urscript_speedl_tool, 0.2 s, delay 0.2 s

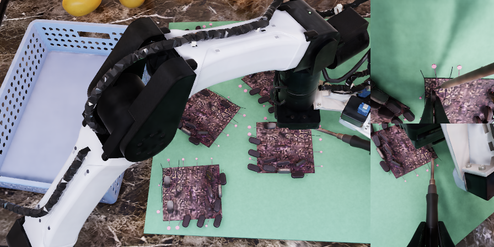R 219 659 304, -28 85 44, 55 -24 80, 15. L 100 714 390, 0 100 1, -5 1 -100, 4. Camera 736, -11 87 49, 99 12 0

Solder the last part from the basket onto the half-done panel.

speedl(in_tool([-0.013, 0.000, -0.038, 0.00, 0.00, 0.00]), a=5) # right
rq_move(255) # right
speedl(in_tool([0.007, -0.003, -0.040, 0.00, 0.04, 0.00]), a=5) # left
rq_move(198) # left
